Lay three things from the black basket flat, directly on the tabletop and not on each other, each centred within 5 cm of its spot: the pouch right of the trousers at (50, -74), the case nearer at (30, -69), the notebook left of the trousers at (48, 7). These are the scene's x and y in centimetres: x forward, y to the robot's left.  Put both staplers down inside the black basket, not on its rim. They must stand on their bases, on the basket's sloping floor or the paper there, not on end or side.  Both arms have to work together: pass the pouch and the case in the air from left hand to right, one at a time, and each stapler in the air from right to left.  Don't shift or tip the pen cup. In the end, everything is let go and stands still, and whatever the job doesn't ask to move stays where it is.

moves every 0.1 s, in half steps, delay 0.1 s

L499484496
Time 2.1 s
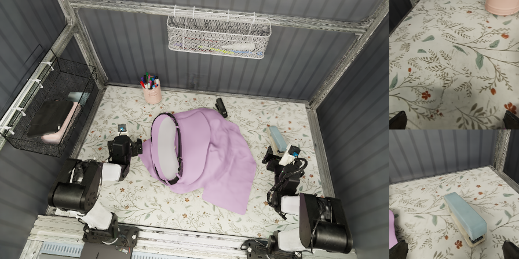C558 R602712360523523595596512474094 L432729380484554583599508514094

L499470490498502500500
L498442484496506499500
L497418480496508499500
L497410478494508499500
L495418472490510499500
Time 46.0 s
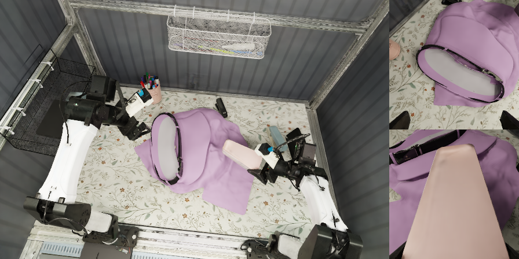C558 R571703341436558551561498579082 L459664363544580542564505423088

R580516482508534501500 L402460502509454507500
R578516482508532503500 L399458501509454509500
R576516480510530503500 L399462501509454509500
R574516479512528500500 L399464499509454509500
R574516479514528498500 L399468499509454507500
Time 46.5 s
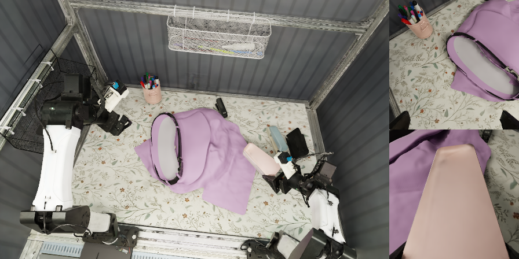C558 R588710335451558565580502559082 L441658364528579555582510444088

R574516479514526498500 L399466499509452507500
R574516481514526498500 L399466499509452509500
R574518481512526498500 L399466499509452509500
R572528481512526498500 L397470499507456509500
R570534479510524499500 L395476499505458511500
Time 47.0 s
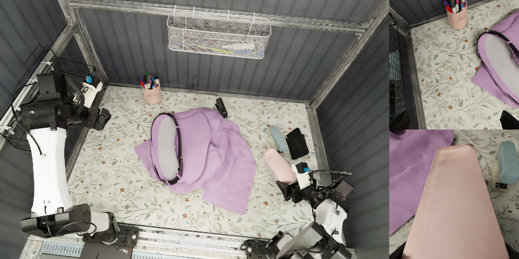C558 R604716329467557575592503538082 L423653365509577563594514470088

R562546484510522497500 L395486501500464512500
R557552487511518495500 L396496503495468511500
R544562494511512493500 L396506503487476512500
R536560499513508490500 L405510498485484512500
R527540507515502488500 L431508495487492510500
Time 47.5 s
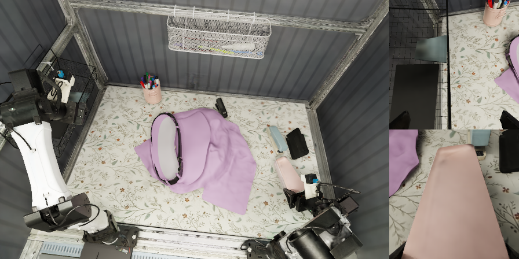C558 R613730325477558578597508523082 L403651366494578562598517488088

R521524509514500486500 L444512491485498510500
R520510512514498486500 L452510490485502508500
R513510508513496488500 L455510492485502508500
R507510505511496493500 L461512491487502506500
R502508504511496495500 L470512490489504505500
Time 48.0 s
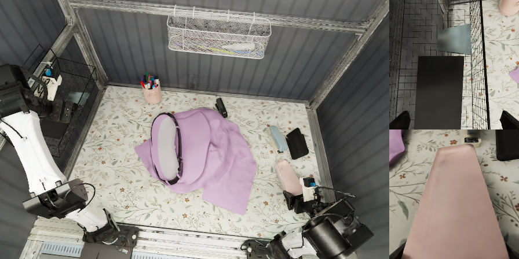C558 R615736325479557579597504523082 L394653366491582556598519488088

R502504504509496495500 L479508491491502505500
R502502504509498495500 L479506493493502505500
R500502502507498495500 L479506495492502503500
R500504502508498497500 L473506493492502503500
R500504500 L473508495492502503500
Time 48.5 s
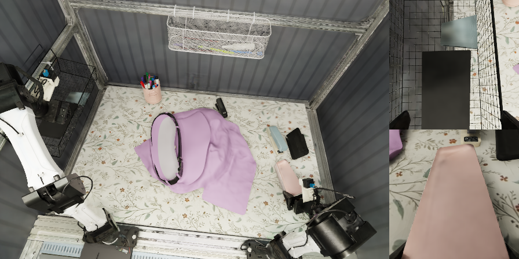C558 R616737326480556581597502523082 L390654366491584553597519486088

R500504500 L479508495492502503500
L487506494494502503500
L491504493
L493502493
L491502495
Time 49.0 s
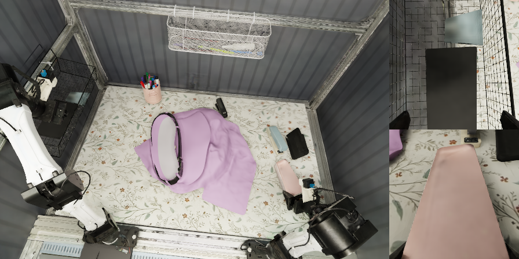C558 R616737326479555581597502524082 L389655366491586551597519484088

R500502498502498498514 L491502495
R498502498502500498512 L491500495
R498502498500500498508 L494500497
L496500499
L496502499
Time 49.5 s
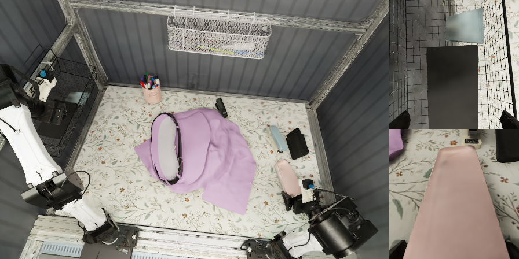C558 R616737326480554582597500524093 L388655365491586551597520484088

L496504499
L496502501
hold
hold
hold
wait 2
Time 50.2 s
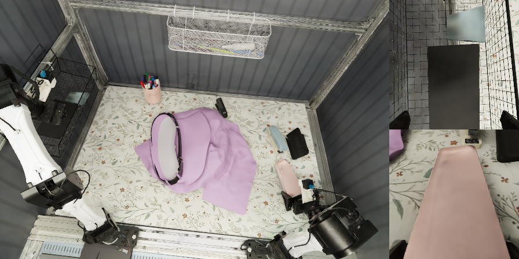C558 R616737326480554582597500524093 L388655365490586550597520484088

R500482500 L499508492498500498500
R502464500 L496518484494500499500
R495442511 L492540481492498499500
R491432521 L490556481494500499500
R475444541495500505500 L488554487
R467460555493502507500 L486538498507500507500
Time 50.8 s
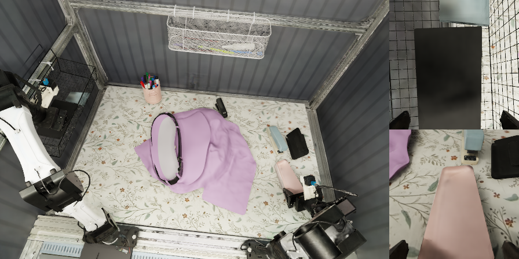C558 R613726329480553583596495526093 L386666362494591541598514484088

R464478565489504509500 L485524506511502509500
R473482572491508505500 L487524508511502507500
R480480579494512501500 L487526508506500503500
R487472586499514496500 L487528508
R491470590501514496500 L489526507
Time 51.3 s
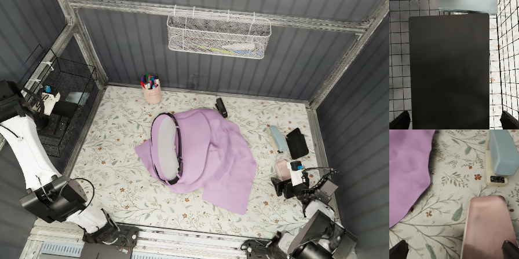C558 R600725340473558577595502532093 L385670361490588546597519484088

R491470592501514496500 L493514507
R490470594501514496500 L497508506
R486470595503514494500 L499508504
R484472595503514494500 L499508504
R482472595503512496500 L499506504
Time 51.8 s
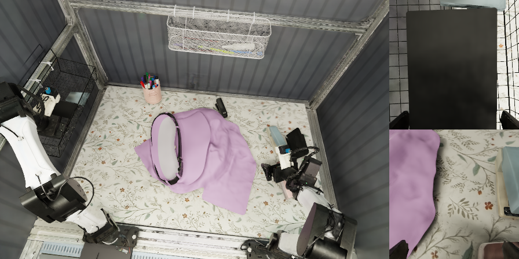C558 R592722355473561575595502532093 L384671362490588546597519484088

R480474595503512496493 L500504502500500498493
R480474597505512495493 L500502502500500500493
R476476596505510495486 L500502502500500500486
R476478596506510497486 L500502502500500500486
R472478596506510497486 L502502500500500498486
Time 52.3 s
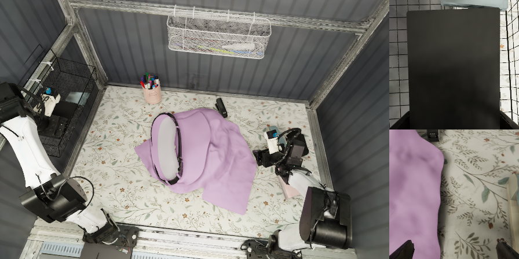C558 R584721370474563573595502532075 L384671362490588546597519484079

R470480597506508497486 L502502500500500498493
R468484595504508498486 L502502500500500498493
R467488593502508498486 L502502500500500498493
R467494589500508498488
R465496587500508498493
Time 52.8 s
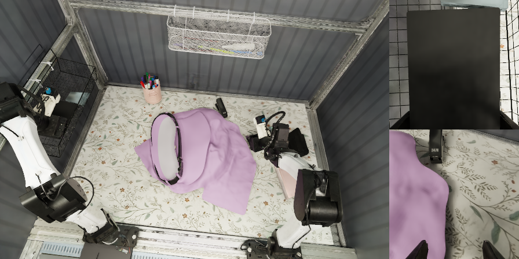C558 R575719386474563573594501533050 L384671362490588546597519484079

R465498587500508498500
R465500587500506498500
R463500587500506498500
R462500585498506498500
R460502584498506498500
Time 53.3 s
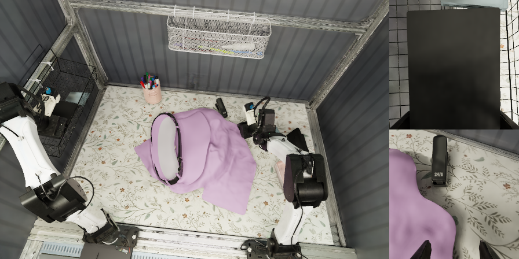C558 R566719402474565572594500534048 L384671362490588546597519484079

R458504584498506498500
R460508582498506498500
R460510580496506497500
R460510580496506497500
R461510573496506497500
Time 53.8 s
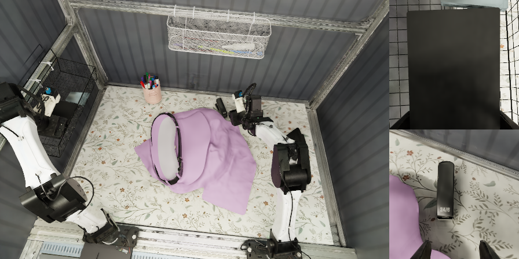C558 R556719418474566570594500535048 L384671362490588546597519484079

R472512552496506499500
R479516543496506499500
R483516538496506499500
R483512544
R483512538
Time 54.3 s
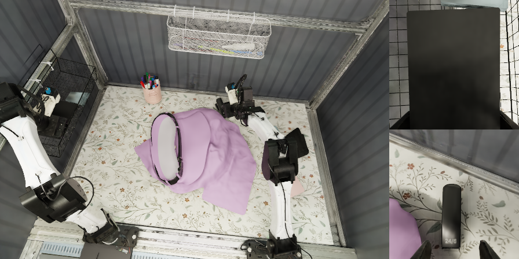C558 R551719427474568569594501535048 L384671362490588546597519484079

R484512530
R487512526500504498500
R489512526
R489512528
R489512528
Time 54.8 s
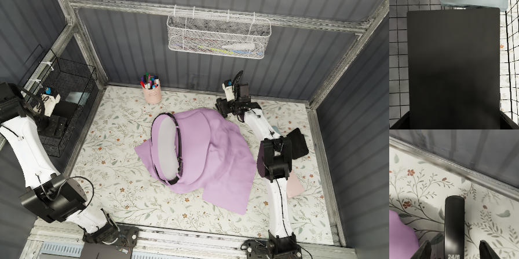C558 R548719431474568568594501535048 L384671362490588546597519484079

R487512526
R491512521
R494512517
R498510512
R498508514
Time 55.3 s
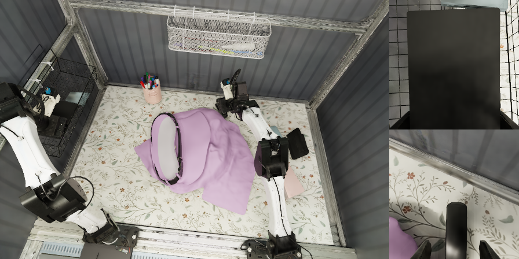C558 R547720432474569567593501536048 L384671362490588546597519484079

R498508514
R498506512
R497504508
R499496510
R499490510
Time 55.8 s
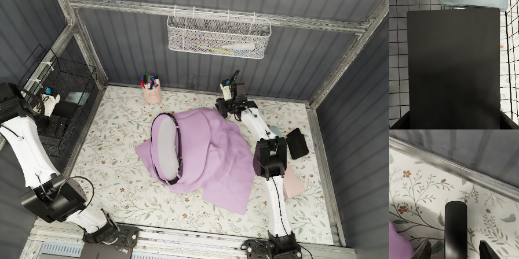C558 R547722433476570568594500534048 L384671362490588546597519484079

R499488508
R501494504
hold
hold
hold
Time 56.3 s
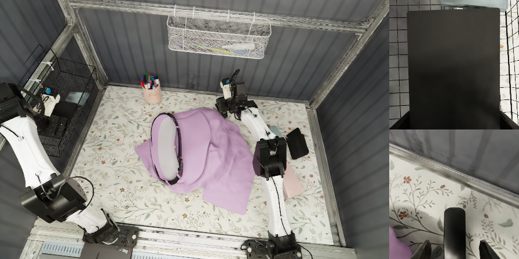C558 R547720434476568569594500533048 L384671362490588547597519484079

R502504498
R502504498
R500504498
R500504498
R502504498
R502504498
R502504498
R497510508500492500500 L502488500
R492514519502486502500 L506474499502502500490
R488526530502482502500 L512446498506502499490
R483536528502480502500 L516418496510502503490
R488542518500484500500 L522392495519502504490
R493544507498488500500 L528372498529502506490
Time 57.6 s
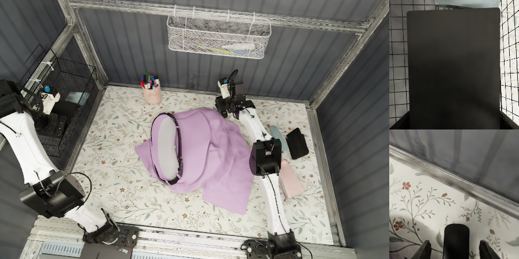C558 R544726440471565570592500539048 L386668362496590544598512484079

R496530502498492500500 L547378502538502501490
R497512504500492500500 L565394504543502493490
R497496504502494500500 L581416506543502487490
R496498501500494500500 L592416507547500486490
R498498496 L608418513547502486490
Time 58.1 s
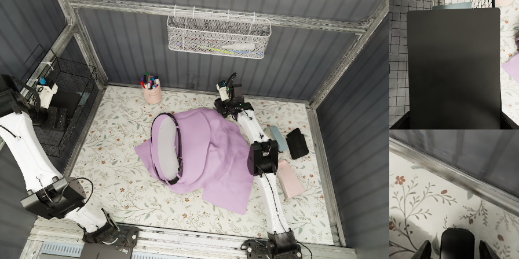C558 R544731441470566569591500541048 L392659362498584554599508491079

L635422517544508480490
L652432521537508475490
L649444515530514468490
L644454508523522459490
L639462503518528453490
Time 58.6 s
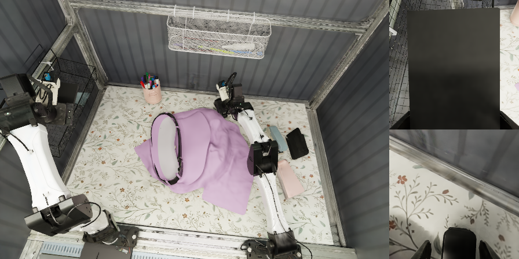C558 R543730440468566568591500542048 L407656366499578563599508492079

L581450504522508479490
R502502500500500500493 L560452515522492497490
R502500502500500500493 L577462522521492503490
R502500502500500500486 L563470534522488511490
R500500502500500500486 L536474544526482515490
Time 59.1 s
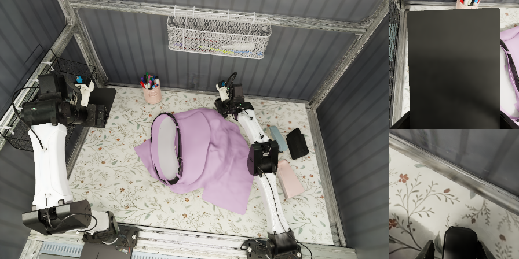C558 R543730440468566568590500543036 L428662367515582556599492486079

R500500500500500500486 L508484551528480515490
R500502498500500500486 L495490557528482515490
R500502498500500500493 L486496562528486515490
R500502498500500500493 L482500567528490515490
R500502498500500500493 L483510573528494513490
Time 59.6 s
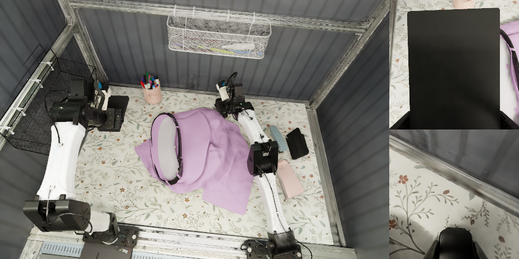C558 R543730441467565568590500543030 L433675371510586550599494492079

R501502496 L483514575526494513490
R501504496 L485512576526496513490
R503502494 L486508578526498513490
R503504496 L485510576528498513490
R503504496 L483512577526498513490
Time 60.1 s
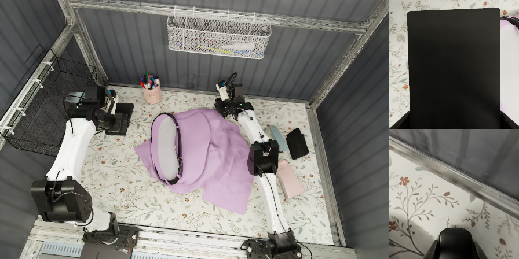C558 R543730441467565569590500544030 L433693377509589544600494493079

R503502496 L483516575526500513490
R503502496 L482516579526500513490
R501502496 L479518577528500511490
R501502496 L478518579528502511490
R501502496 L476518580528502511490
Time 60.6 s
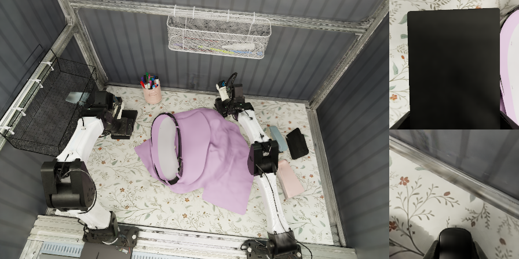C558 R543730441467565569590500544030 L433710381509592538600493493079

R501502496 L476520580528504511490
R499502496 L472522578527504509490
L473518576527506509490
L475496572529506508490
L477486571531506508490
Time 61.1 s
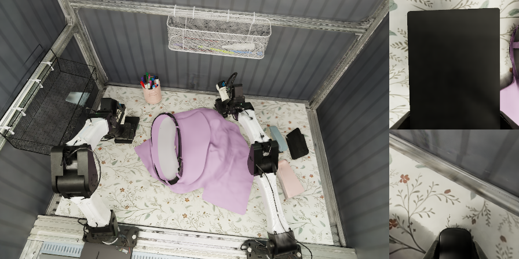C558 R543731440467566568590501544030 L431726385510594534599493492079

L478478569531506508490
L478480567529504508490
L480482563527504509490
L479478559527504509490
L479472557527504509490
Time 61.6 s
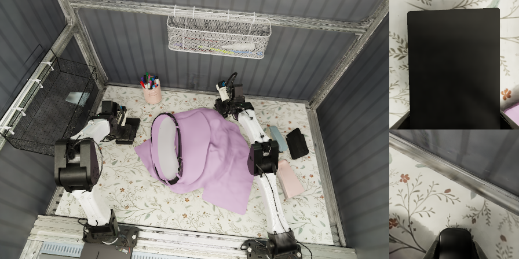C558 R543731440467566567590501544030 L430732388511593535599492491079

L479468557527504509490
L481466557527504509490
L481468557525504509490
L481468555525504509490
L480464553525502509490
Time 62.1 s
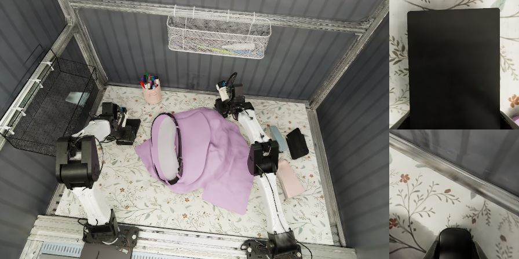C558 R543730440467566567590501544030 L430735389512593535599491490079

L480458553525502509490
L482452553527502509490
L482452553525502509490
L482454551525502509490
L482454551525502509490
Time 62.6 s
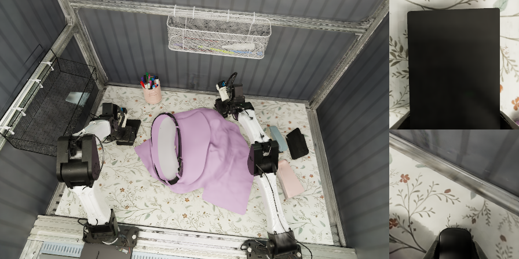C558 R543730440467566567590501544030 L429736389512593535599491489079

L484454548523502509490
L485458542521500509490
L488464532517500508490
L492472519511500505490
L495480509506500503490
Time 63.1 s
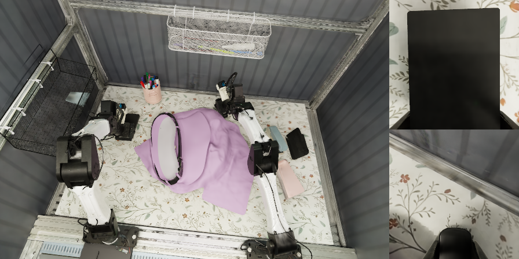C558 R543730440467566568590501544030 L428733395509590543599496488079

L499482504
L498486500
L500492500
hold
L502504498
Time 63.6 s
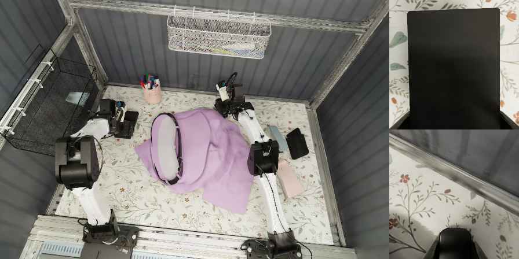C558 R543730440467566568590501544030 L427730396508589545599497488079

L502504498
L502504498
L502504498
L502504498
L502504498
L502504498
L502504498
L502504498
R508500501 L502504498
R518502500 L500504498
R536500499 L500504498
R554500497
R572500493
R586500493496504497490
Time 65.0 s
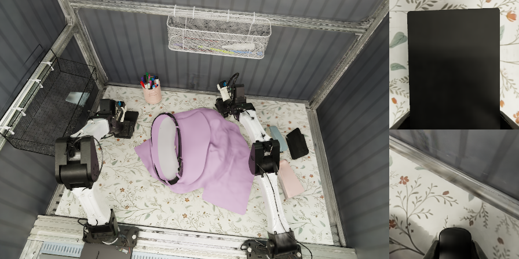C558 R546730441465564569589501545030 L427730396508589545599497488079

R592500492494504497490 L502504498
R587500489494502497490
R577500486493502495490
R568498483493500495490
R554498483493500495490
